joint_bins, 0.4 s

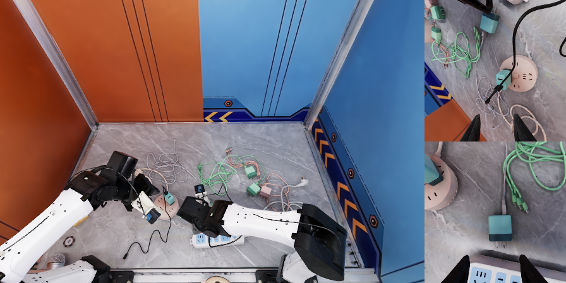R joints 65 88 55 -38 19 46, 189 -29 89, 44 15 -88, 28 -96 -3, 57. L joints -27 66 59 -54 14 110, 230 140 187, 32 -42 -85, -54 66 -53, 37. Camera -124 -61 875, 65 0 -76, 0 -100 0

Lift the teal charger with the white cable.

128 128 128 129 127 127 155 139 105 110 142 148 142 103
